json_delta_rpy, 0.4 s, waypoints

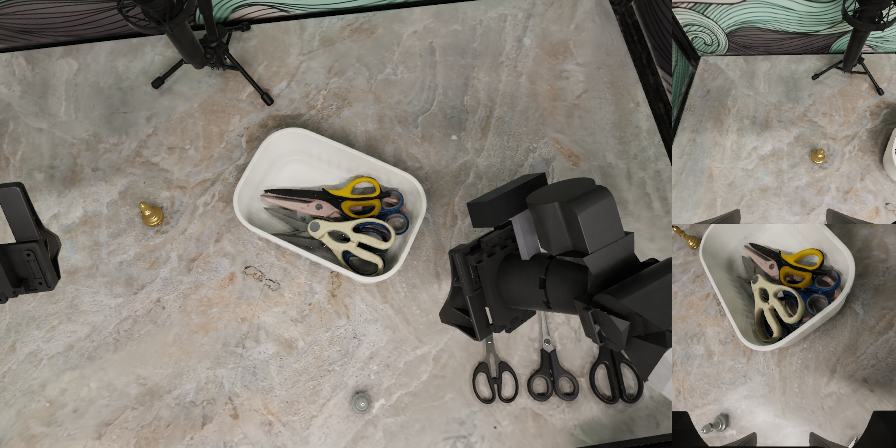R 233 -156 103, 32 51 -80, 38 -84 -38, 45. L 336 302 215, 74 1 -67, 0 -100 -1, 74. Camera 139 6 735, 33 -5 -94, -14 -99 0

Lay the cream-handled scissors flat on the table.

{"right": {"position": {"x": 62.8, "y": 47.7, "z": 15.6}, "rotation": {"roll": -18.1, "pitch": 5.2, "yaw": 20.5}, "grip": 0.60}, "left": {"position": {"x": 0.0, "y": 0.0, "z": -0.1}}}
